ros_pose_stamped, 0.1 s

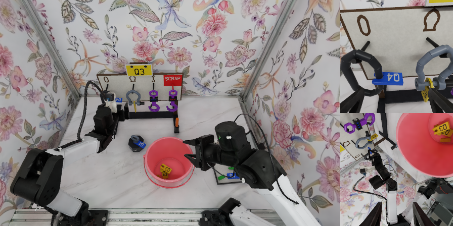R 165 -120 335, 45 70 -56, -72 -9 -69, 44. L 462 203 236, 99 0 -15, -1 -100 -4, 93. Camera -130 -55 880, 64 0 -77, 0 -100 1
right_pose: {position: {x: 0.1653, y: -0.1197, z: 0.3353}, orientation: {x: -0.740, y: 0.483, z: 0.002, w: 0.469}}
right_gripper: {position: 0.0437}
left_pose: {position: {x: 0.4623, y: 0.2030, z: 0.2365}, orientation: {x: -0.759, y: 0.015, z: -0.651, w: 0.010}}
left_gripper: {position: 0.0933}

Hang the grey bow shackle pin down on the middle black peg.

right_pose: {position: {x: 0.1654, y: -0.1196, z: 0.3356}, orientation: {x: -0.739, y: 0.484, z: 0.002, w: 0.469}}
left_pose: {position: {x: 0.4612, y: 0.1733, z: 0.2427}, orientation: {x: -0.791, y: -0.001, z: -0.611, w: 0.024}}
left_gripper: {position: 0.0937}
